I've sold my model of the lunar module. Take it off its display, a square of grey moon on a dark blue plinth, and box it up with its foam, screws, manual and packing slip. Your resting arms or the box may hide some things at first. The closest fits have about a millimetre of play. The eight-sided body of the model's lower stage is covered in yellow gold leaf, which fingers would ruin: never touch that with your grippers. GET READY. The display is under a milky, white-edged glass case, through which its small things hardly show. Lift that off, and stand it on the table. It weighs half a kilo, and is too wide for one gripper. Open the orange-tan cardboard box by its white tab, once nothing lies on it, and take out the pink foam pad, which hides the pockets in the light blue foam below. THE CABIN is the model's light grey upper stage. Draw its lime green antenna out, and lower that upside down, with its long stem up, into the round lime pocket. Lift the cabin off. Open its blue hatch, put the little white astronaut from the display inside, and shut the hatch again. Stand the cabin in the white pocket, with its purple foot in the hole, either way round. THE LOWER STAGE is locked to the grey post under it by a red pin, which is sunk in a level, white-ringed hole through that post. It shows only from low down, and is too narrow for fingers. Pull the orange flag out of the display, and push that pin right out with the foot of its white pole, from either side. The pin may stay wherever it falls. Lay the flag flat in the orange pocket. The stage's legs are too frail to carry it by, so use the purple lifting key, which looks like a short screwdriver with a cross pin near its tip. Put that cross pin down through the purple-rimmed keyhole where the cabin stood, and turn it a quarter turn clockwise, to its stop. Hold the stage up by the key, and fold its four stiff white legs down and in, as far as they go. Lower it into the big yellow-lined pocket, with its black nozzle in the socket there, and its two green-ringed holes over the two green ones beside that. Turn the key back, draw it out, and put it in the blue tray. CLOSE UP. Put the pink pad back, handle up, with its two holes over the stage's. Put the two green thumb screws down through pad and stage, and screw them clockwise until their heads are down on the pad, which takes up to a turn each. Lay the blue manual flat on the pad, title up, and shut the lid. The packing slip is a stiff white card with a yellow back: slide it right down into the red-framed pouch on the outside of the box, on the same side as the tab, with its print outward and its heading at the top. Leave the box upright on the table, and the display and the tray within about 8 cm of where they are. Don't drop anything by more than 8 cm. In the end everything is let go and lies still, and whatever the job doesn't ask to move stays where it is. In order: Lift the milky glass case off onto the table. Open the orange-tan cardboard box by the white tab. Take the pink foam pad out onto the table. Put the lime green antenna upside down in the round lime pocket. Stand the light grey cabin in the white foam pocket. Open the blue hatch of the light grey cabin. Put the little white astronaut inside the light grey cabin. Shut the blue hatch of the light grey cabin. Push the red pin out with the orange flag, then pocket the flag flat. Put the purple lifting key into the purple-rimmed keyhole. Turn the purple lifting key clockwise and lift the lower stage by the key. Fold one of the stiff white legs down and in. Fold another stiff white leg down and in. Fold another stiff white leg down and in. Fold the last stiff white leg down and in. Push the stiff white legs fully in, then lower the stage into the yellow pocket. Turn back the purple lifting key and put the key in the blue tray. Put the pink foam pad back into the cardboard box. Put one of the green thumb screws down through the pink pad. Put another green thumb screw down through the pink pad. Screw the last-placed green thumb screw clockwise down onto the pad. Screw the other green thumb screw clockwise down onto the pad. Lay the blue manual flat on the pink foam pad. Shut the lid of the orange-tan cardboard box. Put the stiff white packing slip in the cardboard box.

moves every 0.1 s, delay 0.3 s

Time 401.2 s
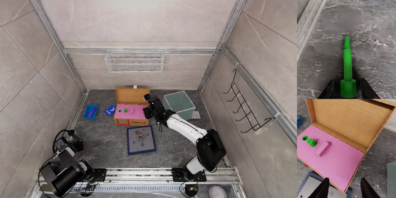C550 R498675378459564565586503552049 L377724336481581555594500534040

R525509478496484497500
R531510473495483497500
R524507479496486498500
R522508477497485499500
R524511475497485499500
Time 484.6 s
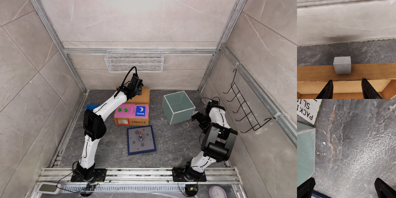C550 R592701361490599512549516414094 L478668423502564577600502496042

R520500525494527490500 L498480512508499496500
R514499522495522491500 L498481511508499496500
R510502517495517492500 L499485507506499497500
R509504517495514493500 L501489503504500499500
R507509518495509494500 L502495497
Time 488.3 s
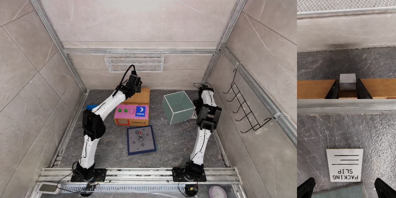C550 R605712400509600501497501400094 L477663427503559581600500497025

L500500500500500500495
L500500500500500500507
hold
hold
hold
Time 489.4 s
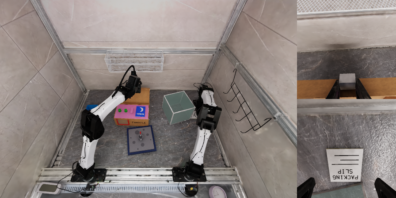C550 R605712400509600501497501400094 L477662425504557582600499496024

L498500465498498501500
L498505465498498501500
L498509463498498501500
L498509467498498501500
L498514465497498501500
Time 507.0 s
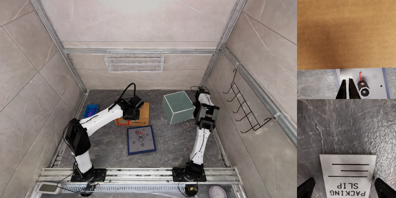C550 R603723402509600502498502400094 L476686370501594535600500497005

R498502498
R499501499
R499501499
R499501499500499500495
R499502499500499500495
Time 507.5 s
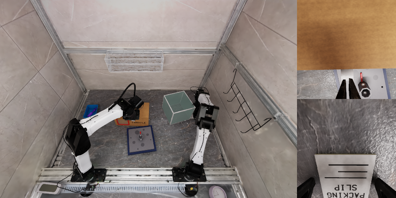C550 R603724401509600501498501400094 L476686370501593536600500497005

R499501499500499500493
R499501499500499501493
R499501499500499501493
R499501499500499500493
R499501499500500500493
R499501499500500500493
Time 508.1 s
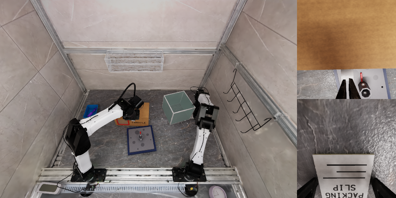C550 R603724401509600500498500400085 L476686370501593536600500497005

R499501499500500500493
R499501500500499500493
R499501500500499500493
R499501500500499500495
R499501500500500500506
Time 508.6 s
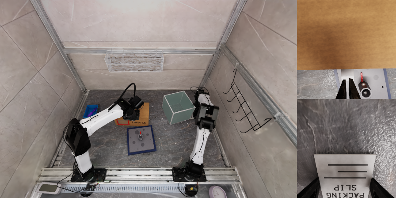C550 R602724400509600500498500400075 L475686370500594535600501497005

hold
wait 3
R501495499 L509491498503504495500
R503488499 L518484496506507490500
R505482499 L531472492511511484521
R508476500 L542459489515515478521
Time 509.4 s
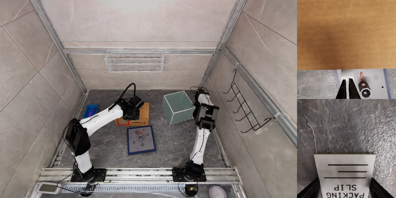C550 R602724400509600500498500400075 L476687370501593536600500497005

R509471498 L552450486519519473511
R510468497 L557447487521521471500
R509468483 L557445488522521470500
R509464473 L557442489522521470500
R507460465503499499500 L553445491521520472500
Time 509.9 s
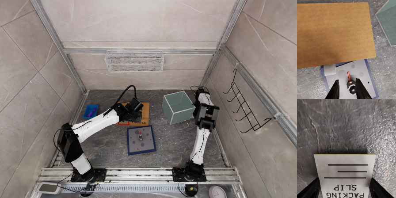C550 R602722400508600499498500400075 L485679366521586546598484484025

R508457468505499498500 L550447491520519474500
R508460471506499498500 L545455492518517477500
R507465471506499498500 L542460491516516480500
R507468469505499498500 L537464491514514482500
R507468468505499498500 L534466491513513484500
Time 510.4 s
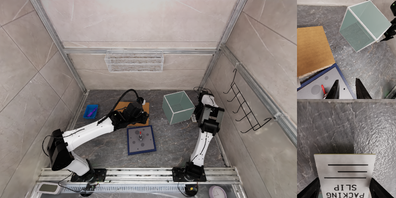C550 R603716387507600496498496400075 L502667362553565554584464460025

R505468470506499498500 L525472492511510488500
R503469470506499499500 L518477494508508491500
R491473474508501503500 L512482495506506494500
R481476478510502507500 L510485496505505495500
R466477478512504513500 L509487495504505496500
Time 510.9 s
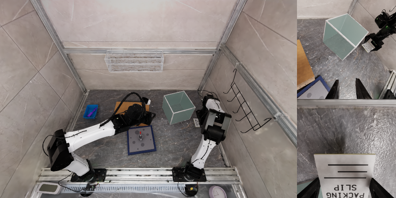C550 R603710372506600496498497400075 L512661360567550554574458447025

R455476479515506517500 L508488495504505496500
R447469482517507519500 L507490495503504497500
R441463486519506518500 L504492497502503498500
R439455495519503516500 L502494498
R438451500518501514500 L500496499
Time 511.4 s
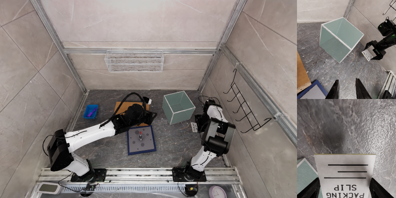C550 R592705359492600504495504400075 L514658359570546554571457444025

R439449503514498513500 L500496500
R440450499510497512500 L499497500
R439452496506496512500 L499497501
R440449497506495512500 L499497500
R440449499504495513500 L499497500
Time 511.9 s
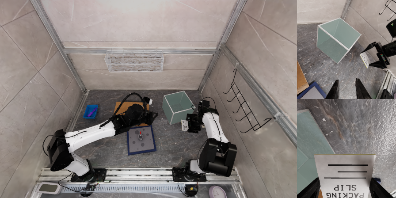C550 R568691357475594523494523403075 L515657359572545553569457442025

R439451498501495514500 L499497501
R445460505497497513500 L499497500
R451470511494500512500 L499497500
R465482519493503509500 L500498501
R474488522494505507500
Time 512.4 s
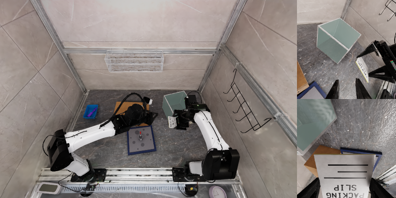C550 R542677356460589522504525403075 L515657359572545553569457442025

R483489523496506506500
R487489523498506505500
R492487517500505504500
R495485511503503503500
R497484506504502503500
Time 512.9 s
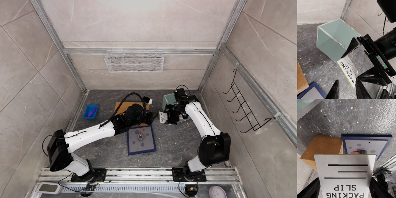C550 R530676363453587512500514401075 L515657358572545553569457442025

R498483505504501503500
R498483505504501502500
R498483505505501502500
R499487503504500502500
R499492500
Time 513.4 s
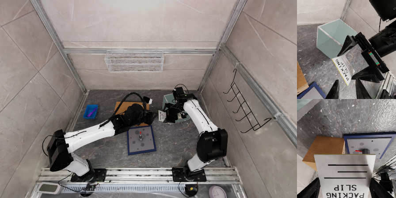C550 R529676365452587511497512401075 L515656359572544553569457442025

R500493499
R500494499
R501495499
R501497499
hold
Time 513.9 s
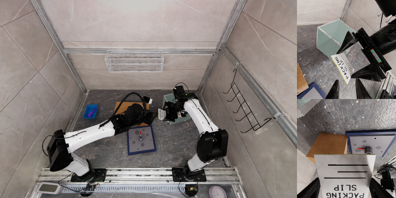C550 R528673366451586514497514401075 L515656359572544553569457442025

hold
hold
hold
hold
hold
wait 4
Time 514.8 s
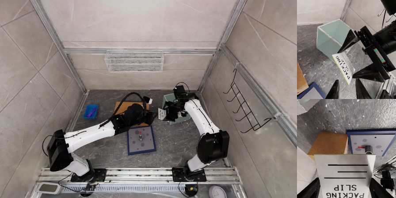C550 R528672366451586515497515401075 L515656359572544553569457442025

hold
L501505502491495493500
L501510504482489486500
L502514506474485480500
L503517506471483477500
L503520507470484477500
L502522508471484478500
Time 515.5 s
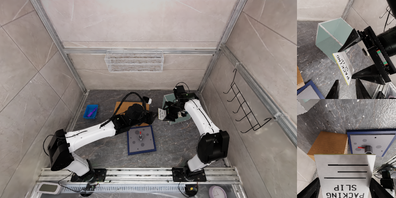C550 R528672366451586515497515401075 L515657359572544553569448450025

L504518509479489484500
L506514508487493490500
L508511508494496494500
L509508509497498496500
L510504510500499497500
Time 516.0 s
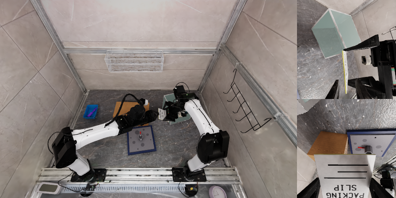C550 R528672366451586515497515401075 L517663362573544552560422482025

L511500511501499497500
L507496508501499497500
L504494506501500497500
L501494504501500497500
L500495503
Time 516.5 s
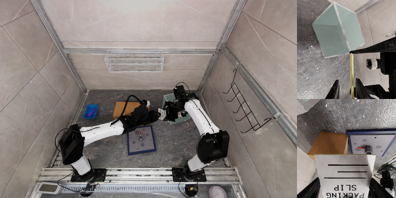C550 R528672366451586515497515401075 L520668365572546552559420488025

L500496503
L500496504
L499497503
L499499502
hold
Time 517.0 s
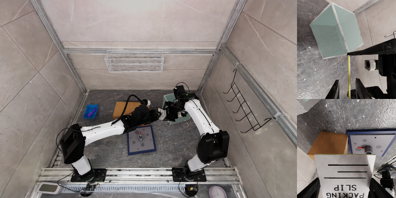C550 R528672366451586515497515401075 L521667365573544552558419487025

hold
L500502499
L499503499
L499503499
L499503499
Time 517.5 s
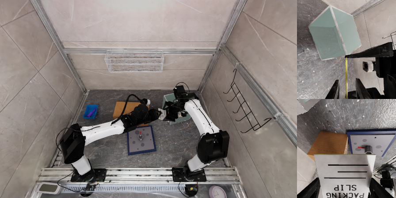C550 R528672366451586515497515401075 L521666366574543552556419487025

L499502499
L499503499
L499503499
L499503499
L499502499
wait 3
L500501500500500500475
L500500500500500500475
L500500500500500500492
hold
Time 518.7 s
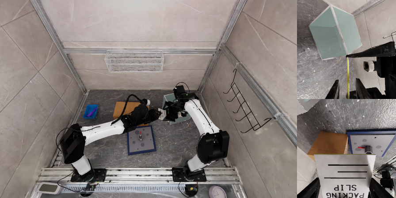C550 R528672366451586515497515401075 L521667366574543552557419487017

hold
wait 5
R500500501500500500520
R500500501500500500520
R500500501500501500513
hold
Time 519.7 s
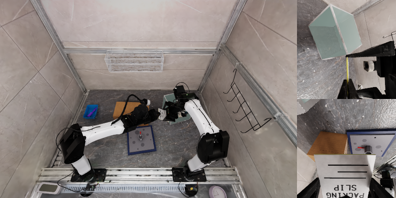C550 R528672366451586515497515401078 L521667366574543552557419487002

hold
hold
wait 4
R505492498
R510483497
R514475495
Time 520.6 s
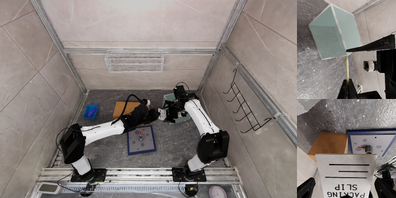C550 R528672366450586515497515401094 L521667366574543552556418487002

R516472492
R519477485498497499500
R522481479497497499500
R525483474496496500500 L495507501
R526481471497496500500 L489515502
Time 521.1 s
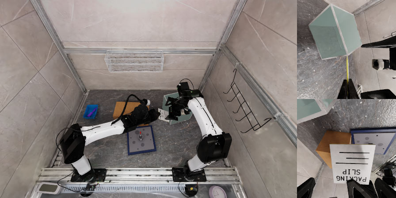C550 R532664367451585519494518402094 L521667366574543552556418487002

R525478469499496501500 L479515487502502504499
R524476468500495501500 L473505472503503506499
R515481473500495502500 L471490458506506506499
R505488480499495502500 L470482452507507506499
R497494486499495502500 L465493449507507510499
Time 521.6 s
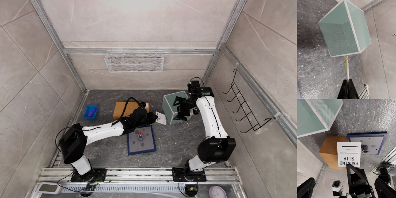C550 R544659362453586517493516402094 L516676364571550551562422490002

R496495489500496502500 L459508449506507514499
R496495492500496502500 L452520452505507517499
R496495492500497502500 L449524454506508519499
R497495494 L446526459507509520499
R498496496 L444528462508510522499
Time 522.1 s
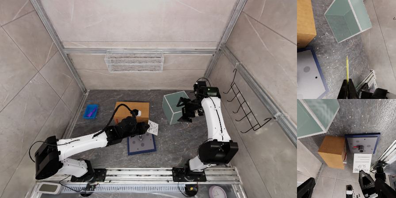C550 R548656358452586516494515401094 L502674344571553547568430478002

R499497498 L442527474510514526499
L442526483512517529499
L452511507512522531499
L460499527510525531499
L473488543507531526499
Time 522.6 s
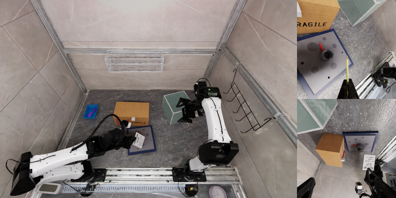C550 R547655357450586515496515401094 L482683329563565543578450462002

L484479547505538520499
L486488532502546514499
L487495516499550510499
L488500497499552506499
L490500487499553503499
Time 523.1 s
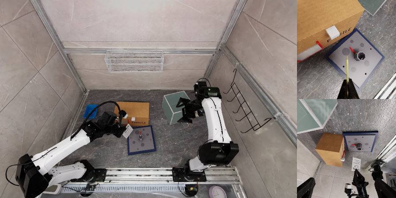C550 R547655356450586515496515401094 L466682347547580537578482440002

L491493488503550499499
L492487495506546497499
L492482505509538496499
L493481512511532495499
L494482513510525495499
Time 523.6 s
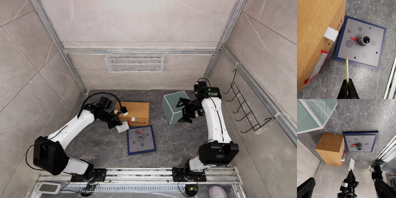C550 R547655356450586515496515401094 L458683353551586510537489408002

L494485513508520495499
L498488512505515496499
L500490512503511496499
L503492513500507496499
L504493514498504496499
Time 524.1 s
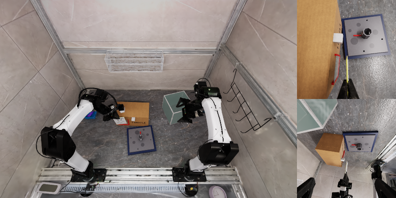C550 R547655356450586515496515401094 L453678361554584506505503400002

L504494508497502496499
L504495501496501496499
L504494495496501496499
L504494494496501496499
L504494495496500496499
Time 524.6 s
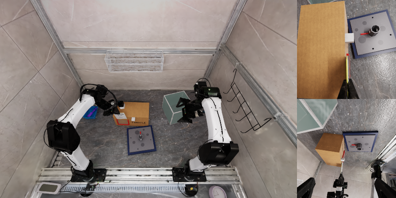C550 R547655356450586515496515401094 L453678369554584506498509400002

L504494495496500496499
L504495496496500496499
L503498497497500497499
L502500498
hold
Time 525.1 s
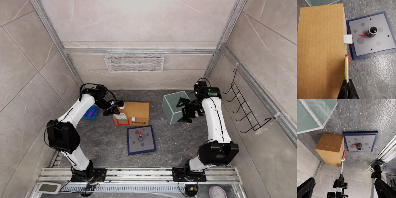C550 R547655356450586515496515401094 L453677368556583505498507400002

hold
hold
hold
L499502503
L499504505
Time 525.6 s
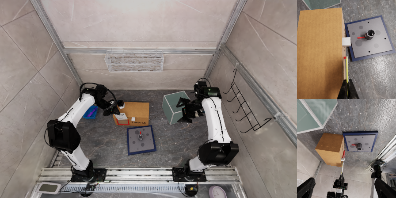C550 R547655356450586515496515401094 L454676367558582503497505400002

L500505508500499501499
L500504509
L500504508
L500505506
L500507505
L499510504
L499511502
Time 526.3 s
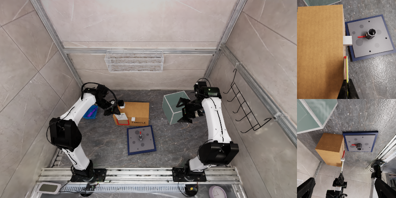C550 R547655356450586515496515401094 L454678369557582501498503400002

L499512500
L498509500
L497507500
L495506500
L494506500
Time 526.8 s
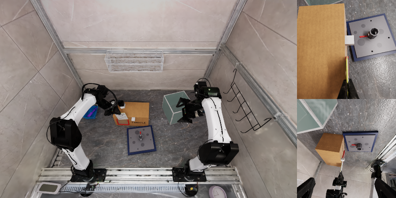C550 R547655356450586515496515401094 L454679370557582502498505400002

L494506499
L495506499
L498506498500500504499
L501507498500500507499
L503507499499500509499
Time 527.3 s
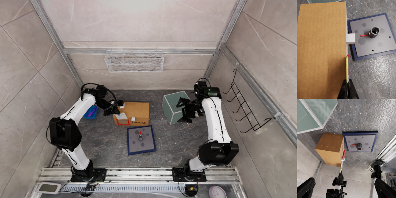C550 R547655356450586515496515401094 L453680370557582503499504400002

L503507500499500511499
L505505501500500512499
L504504500500499512499
L502506500500499510499
L499508501499499508499
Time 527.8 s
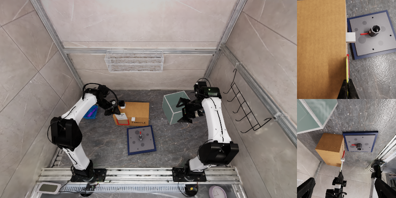C550 R547655356450586515496515401094 L454681370554584502498504400002

L498511501498499507499
L498513501498499506499
L498514501499499506499
L498517501499500506499
L498520500498500506499
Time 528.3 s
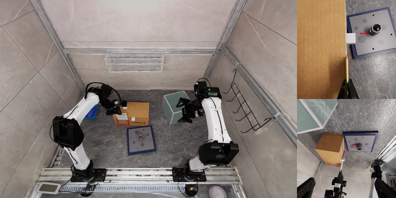C550 R547655356450586515496515401094 L455681370549587502498503400002

L498522499498500506499
L498525499498500506499
L498528499497500506499
L500500500500500500499
hold
hold
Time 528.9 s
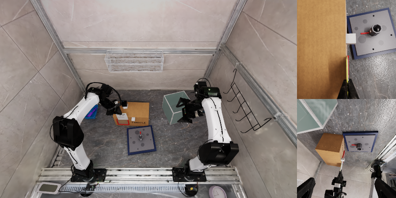C550 R547655356450586515496515401094 L455681370550587502499503400002

L502501501
L500500500501501499499
L498500500502501497499
L497499499502501496499
L494499498502501495499
L494498497503501495499
L494497497503501496499
L495496497504502498499
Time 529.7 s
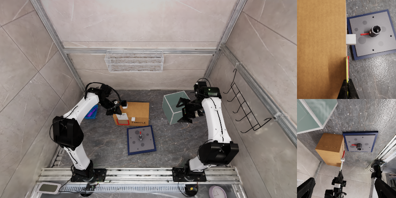C550 R547655357450586515496515401094 L455681370552586502499502400002

L495496497504502499499
L495496497503501499499
L494496497503501500499
L494496497503500500499
L494496497503501500499
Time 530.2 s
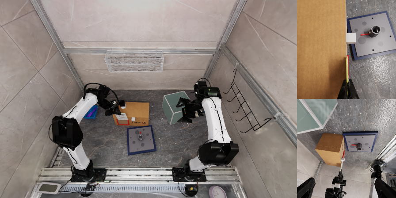C550 R547655357450586515496515401094 L454681371555583501499502400002

L495496497503501500499
L496495497503501500499
L498496497503500502499
L500497497503500505499
L502498498502500507499
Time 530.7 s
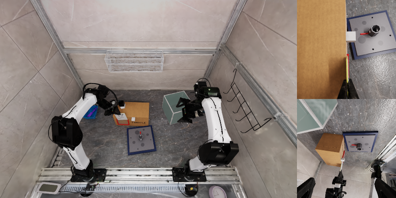C550 R547655357450586515496515401094 L453681371555583501498503400002

L502499499501500509499
L504499500501500510499
L504499501501499510499
L502504501500499509499
L500508502499498507499
